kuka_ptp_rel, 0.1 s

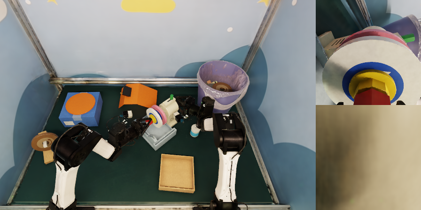R joints 1 129 69 49 -50 -97, 541 -172 110, 63 76 -12, 9 8 99, 50. L joints -32 121 45 72 16 -75, 402 -10 109, 66 -75 -7, -15 -22 97, 50. Camera -133 -43 882, 64 -2 -76, 0 -100 2

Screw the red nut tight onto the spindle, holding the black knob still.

R: GRIP(9.4)
L: PTP_REL {A1 0.04, A2 0.07, A3 0.07, A4 0.16, A5 0.19, A6 0.03}
L: GRIP(11.0)
